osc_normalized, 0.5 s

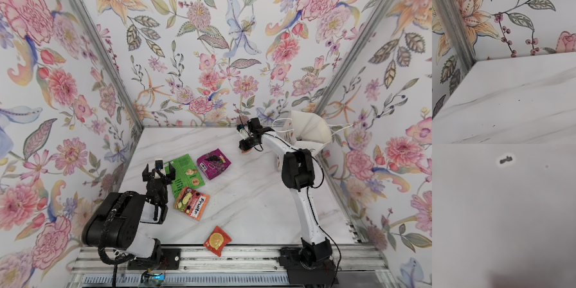R 562 -107 29, 39 29 -87, 56 -83 -2, 35. L 360 333 132, 96 27 -7, 25 -94 -23, 94. Camera -61 59 799, 64 0 -77, 0 -100 0

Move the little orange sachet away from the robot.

[0.003, -0.001, -0.092, -0.003, 0.003, 0.003, 0.32, 0.000, 0.000, 0.000, 0.000, 0.000, 0.000, -1.00]
